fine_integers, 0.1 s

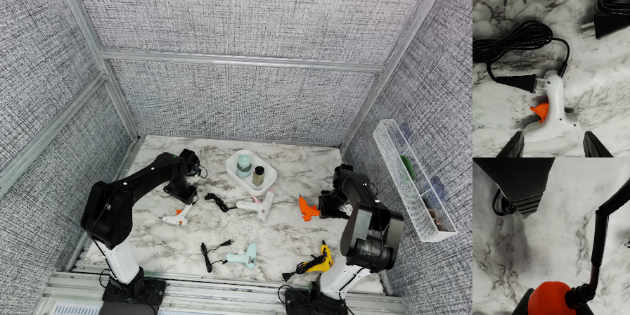R 306 -367 79, 4 9 -99, -100 6 -3, 28. L 320 193 94, 4 3 -100, -44 -90 -4, 53. Camera -111 -30 879, 65 2 -76, 6 -100 2
30556,-36739,7934,-20875,22242,668,2789,31993,19297,9418,-30237,7004,-527,5255

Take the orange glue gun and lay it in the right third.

29557,-36524,5152,-19909,23639,661,0,31650,19046,8629,-30636,6831,49,5366
